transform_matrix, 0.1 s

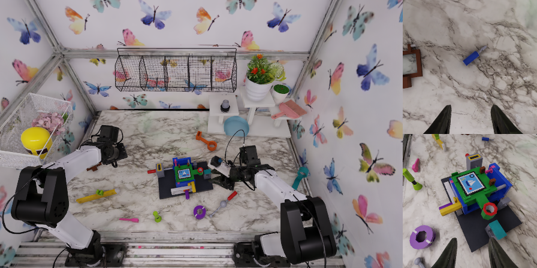R 266 -131 130, 21 79 -58, 97 -25 0, 37. L 391 307 97, 49 17 -85, 41 -91 5, 50. Camera -125 -75 881, 63 -1 -77, 0 -100 1
right matrix: 0.146 0.967 0.209 0.266 0.559 -0.255 0.789 -0.131 0.816 0.002 -0.578 0.130; gripper: 0.037
left matrix: 0.770 0.408 0.491 0.391 0.374 -0.912 0.171 0.307 0.517 0.052 -0.855 0.097; gripper: 0.050

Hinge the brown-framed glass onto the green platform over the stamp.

right matrix: 0.145 0.967 0.211 0.266 0.560 -0.256 0.788 -0.131 0.816 0.003 -0.578 0.130
left matrix: 0.616 0.446 0.649 0.375 0.343 -0.894 0.289 0.373 0.709 0.044 -0.704 0.103; gripper: 0.049
